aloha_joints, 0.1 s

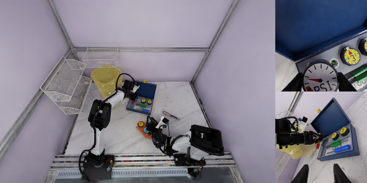R joints 70 92 20 63 59 57, 241 -47 149, 98 21 -8, 8 -65 -75, 40. L joints -22 120 93 -28 11 14, 483 67 99, 45 -40 -80, -65 -76 1, 52. Camera -128 64 901, 64 -2 -77, -2 -100 2
[-0.392, 2.089, 1.618, -0.481, 0.184, 0.238, 0.55, 1.221, 1.605, 0.344, 1.101, 1.026, 0.997, 0.43]

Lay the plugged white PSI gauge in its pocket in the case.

[-0.384, 2.122, 1.642, -0.522, 0.155, 0.245, 0.11, 1.221, 1.605, 0.344, 1.101, 1.026, 0.997, 0.42]
